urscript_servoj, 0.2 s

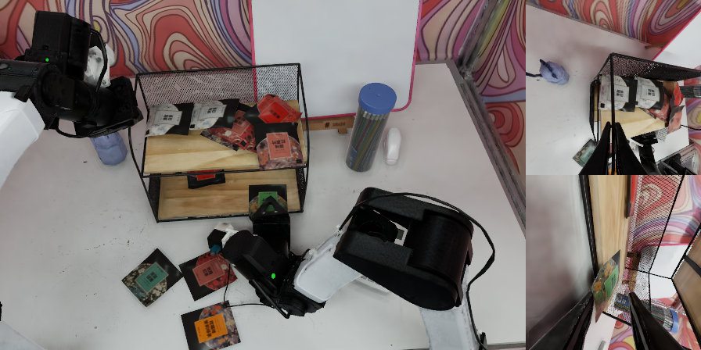R joints 60 115 41 34 57 -57, 314 -41 31, 94 -6 -34, 34 1 94, 45. L joints -13 91 91 -54 12 -21, 394 182 241, 51 -32 -80, 0 -93 37, 4. Camera -120 -1 790, 57 -3 -82, -6 -100 -1
servoj([1.0505, 2.0076, 0.7218, 0.5938, 0.9969, -0.9951]) # right
rq_move(132) # right
servoj([-0.2219, 1.5873, 1.5860, -0.9440, 0.2055, -0.3717]) # left
rq_move(245) # left

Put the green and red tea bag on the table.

servoj([1.0515, 2.0126, 0.7363, 0.6016, 0.9949, -0.9975]) # right
rq_move(129) # right
servoj([-0.2208, 1.5967, 1.5926, -0.9638, 0.2057, -0.3654]) # left
rq_move(255) # left
